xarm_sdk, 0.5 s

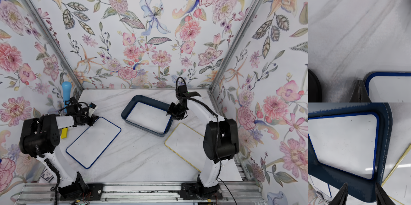R 388 -166 121, 17 37 -91, -39 -82 -41, 41. L 449 355 14, 62 -36 -70, -51 -86 -1, 0. Camera -62 -58 794, 64 -1 -77, -1 -100 0
right.set_servo_cartesian([387.6, -165.7, 120.6, -155.9, 0.4, -25.2])
right.set_gripper_position(370)
left.set_servo_cartesian([449.1, 355.1, 13.6, -179.1, -45.7, -31.7])
left.set_gripper_position(0)

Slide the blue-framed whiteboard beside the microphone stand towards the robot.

right.set_servo_cartesian([387.5, -165.7, 120.7, -155.9, 0.4, -25.1])
right.set_gripper_position(369)
left.set_servo_cartesian([432.6, 301.9, 12.6, -179.5, -45.1, -40.9])
